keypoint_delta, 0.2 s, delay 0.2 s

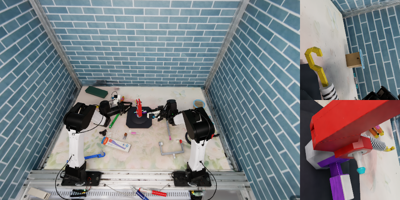R 12 780 561, -83 37 42, -1 -76 65, 15. L -133 760 604, 88 6 48, 16 -97 -19, 40. Camera 861, 1 76 65, 100 -1 0

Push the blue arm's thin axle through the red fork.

R500500500500504497500497503 L504489493495521519473524525
